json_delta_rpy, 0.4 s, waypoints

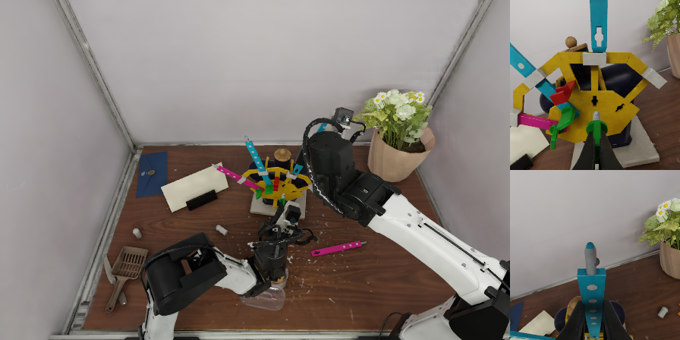R 385 -98 390, 96 -7 -27, -15 -94 -29, 18. L 337 -20 171, 99 -16 2, -15 -94 -31, 6. Camera -126 46 885, 65 1 -76, 0 -100 -2

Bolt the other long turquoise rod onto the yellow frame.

{"right": {"position": {"x": -2.9, "y": 1.1, "z": 2.2}, "rotation": {"roll": 0.8, "pitch": -0.6, "yaw": 0.1}, "grip": 0.00}, "left": {"rotation": {"roll": -0.1, "pitch": 0.0, "yaw": 0.0}, "grip": 0.00}}
